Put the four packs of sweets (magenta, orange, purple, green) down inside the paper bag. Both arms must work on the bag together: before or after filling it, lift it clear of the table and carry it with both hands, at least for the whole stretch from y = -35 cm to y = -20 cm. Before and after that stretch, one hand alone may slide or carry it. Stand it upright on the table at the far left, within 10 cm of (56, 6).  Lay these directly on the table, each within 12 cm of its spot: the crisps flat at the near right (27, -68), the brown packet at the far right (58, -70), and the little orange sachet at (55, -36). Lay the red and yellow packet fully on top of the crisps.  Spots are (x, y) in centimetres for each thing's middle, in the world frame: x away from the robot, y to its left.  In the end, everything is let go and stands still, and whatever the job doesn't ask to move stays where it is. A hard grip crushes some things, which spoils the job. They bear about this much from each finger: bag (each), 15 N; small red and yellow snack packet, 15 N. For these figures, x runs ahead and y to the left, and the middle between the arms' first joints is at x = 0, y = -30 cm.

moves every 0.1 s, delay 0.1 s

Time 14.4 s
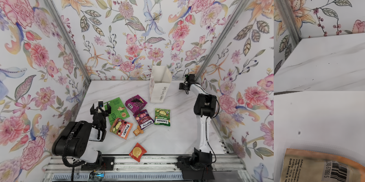C550 R621694429515577562598495482059 L431664360474507596594522524095

R502504512506498504500
R501503511506498504500
R501503509505498504500
R501503508504498504500
R501503507504498504500
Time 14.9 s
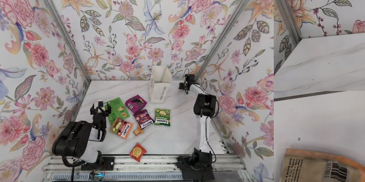C550 R621694430515575564598495482059 L431664360474507596594522524095

R501503507504498504500
R501503507504498504500
R500503506503498504500
R500503504502498504500
R498503502501499503500
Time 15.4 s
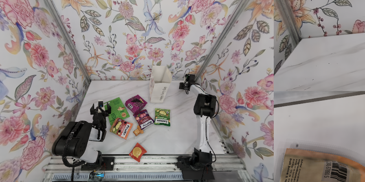C550 R622694431514573566598497482059 L431664360474507596594522524095

R498502500
R497503499
R497502499
R497502499
R497502499
R498502499
R498502499
R498502499
R498502499
R499501499499499500518
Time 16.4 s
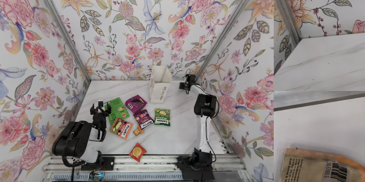C550 R622694432513573567598499482059 L431664360474507596594522524095

R499500499499499500518
R499497499499500500511
R500496499
R498483485
R497470471
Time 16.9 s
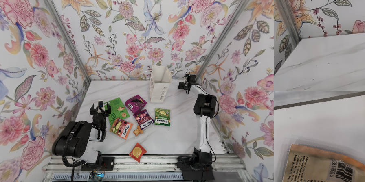C550 R622694432512573567598500483076 L431664360474507596594522524095

R495458458
R494444456
R497444476506500498500
R500445496510500498500
R503446510513500497500
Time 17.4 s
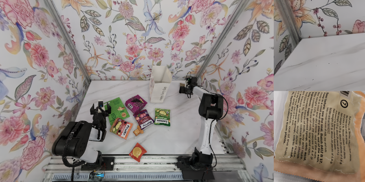C550 R619693415510581558599500483076 L431664360474507596594522524095

R503450512513500497500
R504450512513501497500
R504451512513501497500
R504452512512501497500
R503459511511501497500
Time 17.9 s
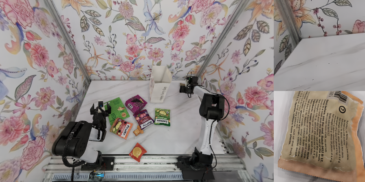C550 R619691415510580559599500483076 L431664360474507596594522524095

R503471509508501497500
R503485505505501498500
R503498501
R502504499
R500505499
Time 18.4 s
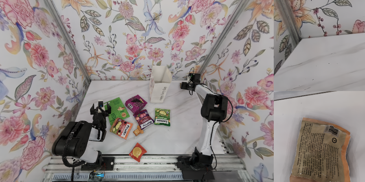C550 R620679418512573567599500483076 L431664360474507596594522524095

R500505498
R500504499
R500504499
R500503499
R500503499
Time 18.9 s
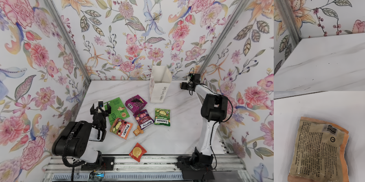C550 R620680418512573567598499482076 L431664360474507596594522524095

R500503499
R499502500
R500502500
R500502500
R500502500
R499502500
R499502500
hold
R489487490504496501493
R477471481508492501493
R467454473513488502495
R461430480520486501500
R469434495520487500492
R468438495520487500492
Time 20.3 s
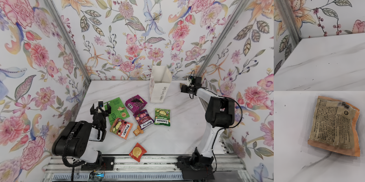C550 R614677407507572569599502487069 L431664360474507596594522524095

R467448488518486500495
R461451477516485501500
R456441476518483501500
R456431478521483500492
R456431477522483500492
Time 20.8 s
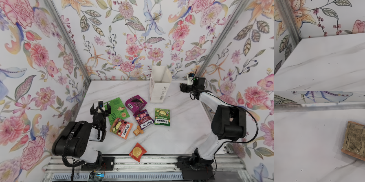C550 R603659401496558581600506501062 L431664360474507596594522524095

R457436475521483500495
R457441474519483501500
R457442473519483500492
R457442471519483500492
R457442470519484500495
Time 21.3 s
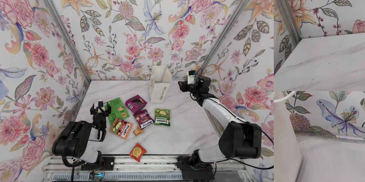C550 R586634390479537591598505521049 L431664360474507596594522524095

R458442469519484500500
R469458479514488500500
R482476488509492500500
R491491496505495499500
R494498498502496499500
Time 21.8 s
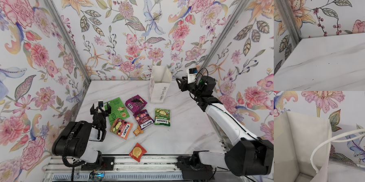C550 R576618382466521592594502534046 L431664360474507596594522524095

R495497498502497499500
R495497499503497499500
R496497499502498499500
R497497499
R498497499
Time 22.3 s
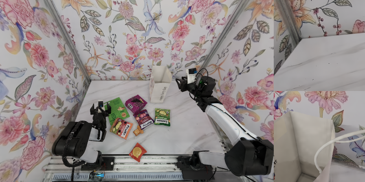C550 R575618382464520591593501536046 L431664360474507596594522524095

R498497499
R499498500
R500498500
R500498500
R501498500
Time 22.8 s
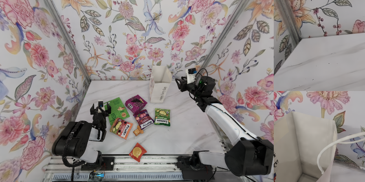C550 R574618381464520591593501537046 L431664360474507596594522524095

R501498500
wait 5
R495501513
R490503525
R487504534
R491507528
R495506524
R496503521
R495500523
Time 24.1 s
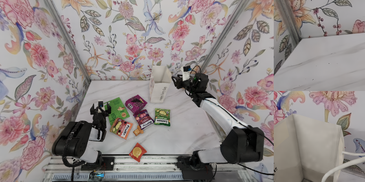C550 R570620389462521590592500539046 L431664360474507596594522524095

R496503519
R497505517
R498505515
R498504515
R497505515
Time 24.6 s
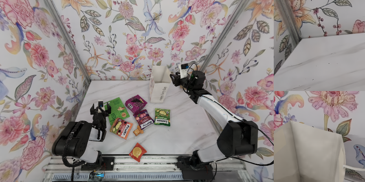C550 R568620395462520590592499539046 L431664360474507596594522524095

R497505515
R497506515
R498506512499502501460
R500505509499502501460
R500504507499502501480
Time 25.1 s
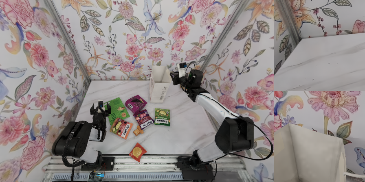C550 R567620398462519591592499539026 L431664360474507596594522524095

R501504507
R501504507
R501504507
R500504506
R500504503
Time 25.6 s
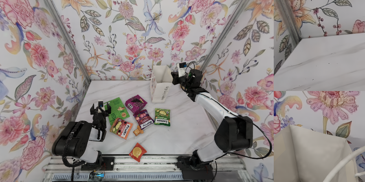C550 R567621399463519591593499538004 L431664360474507596594522524095

R500502501
hold
hold
R513501494
R525501489500501500500
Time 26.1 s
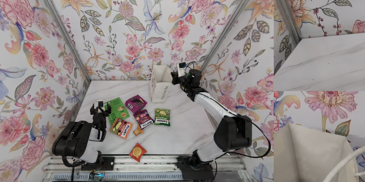C550 R567621399464520591593500537004 L431664360474507596594522524095

R535501483500502499500
R542501477500503499500
R540497473
R536496472501500499500
R535498473
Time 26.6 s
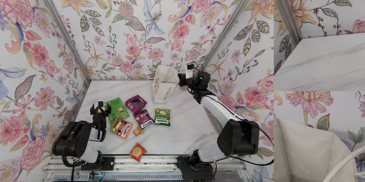C550 R581622395469520593595502531004 L431664360474507596594522524095

R534501473500499498500
R534503473500499498500
R533504472499499498500
R532504472499499499500
R532504472
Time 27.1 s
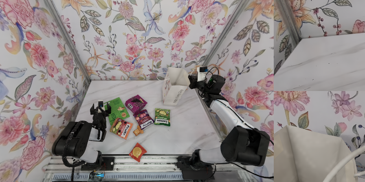C550 R597620388474518595596501526004 L431664360474507596594522524095

R531505472499498499500
R530505472498498499500
R528506472498498499500
R527505472498498499500
R515506478498497499500
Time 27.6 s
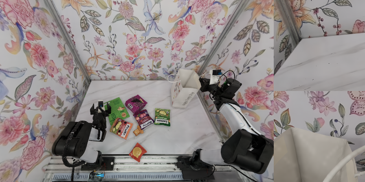C550 R612620382478518596598501522004 L431664360474507596594522524095

R502506483498496499500
R493506488498495499540
R492506489498495499540
R493506489498496499525
R493506490498497500500
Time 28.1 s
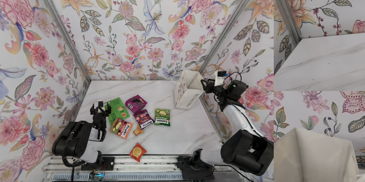C550 R618620379479518596598501522043 L431664360474507596594522524095

R494505492498497500500
R497504495
R499504498
R501503499
R505498486
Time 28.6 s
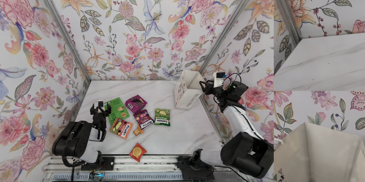C550 R615621377475519595597501526045 L431664360474507596594522524095

R509494476
R509491470
R504492479
R501496484
R501501487
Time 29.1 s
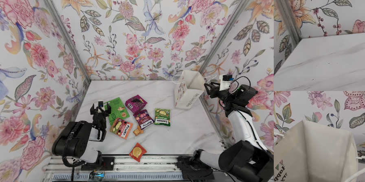C550 R618618368476518595597500524045 L431664360474507596594522524095

R503502486
R502500487
R501499489
R501500491
R502501491
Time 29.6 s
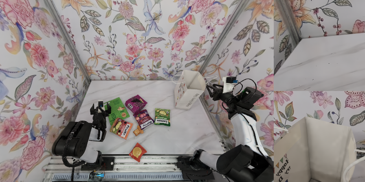C550 R619617363476519595597500525045 L431664360474507596594522524095

R502500492
R502500492
R500500495
R500501497
hold
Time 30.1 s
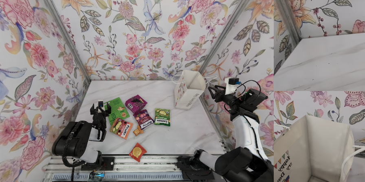C550 R620616360476519595597500525045 L431664360474507596594522524095

R501502500
hold
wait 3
R490510495500500494500
R480519489500499488500
R476522486500499485500
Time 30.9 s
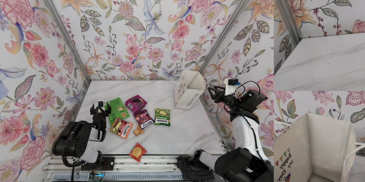C550 R619619358475520595597500525045 L431664360474507596594522524095

R473519485501498481500
R474521486502498479500
R476523487501499481500
R476525487500500481500
R477524487500500480500
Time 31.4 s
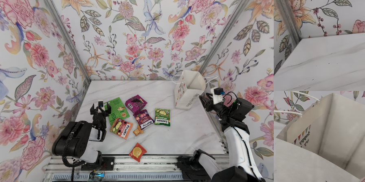C550 R608627352475524594594481530045 L431664360474507596594522524095

R479523488500500481500
R479524487500501480490
R479526486500501479490
R481525487500502481494
R482525487500502480500
